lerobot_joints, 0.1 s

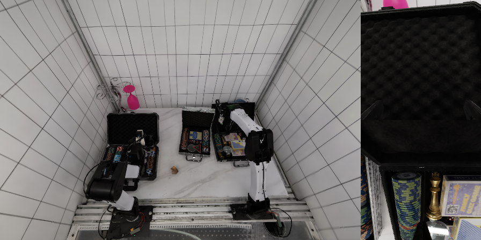R joints 10 126 111 -75 -2 7, 418 -224 82, -1 1 -100, 5 -100 -1, 0. L joints -7 90 20 57 -12 2, 392 293 116, 97 10 -22, 8 -99 -8, 93. Camera -117 56 888, 64 0 -77, -2 -100 -1
{"right_j1.pos": 10.4, "right_j2.pos": 126.1, "right_j3.pos": 111.3, "right_j4.pos": -74.9, "right_j5.pos": -1.5, "right_j6.pos": 7.0, "right_grip.pos": 0, "left_j1.pos": -6.6, "left_j2.pos": 90.1, "left_j3.pos": 19.6, "left_j4.pos": 56.9, "left_j5.pos": -12.4, "left_j6.pos": 2.2, "left_grip.pos": 100}

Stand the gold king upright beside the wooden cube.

{"right_j1.pos": 10.3, "right_j2.pos": 126.4, "right_j3.pos": 111.1, "right_j4.pos": -74.2, "right_j5.pos": -1.0, "right_j6.pos": 7.1, "right_grip.pos": 0, "left_j1.pos": -6.6, "left_j2.pos": 90.1, "left_j3.pos": 19.6, "left_j4.pos": 56.9, "left_j5.pos": -12.4, "left_j6.pos": 2.2, "left_grip.pos": 100}
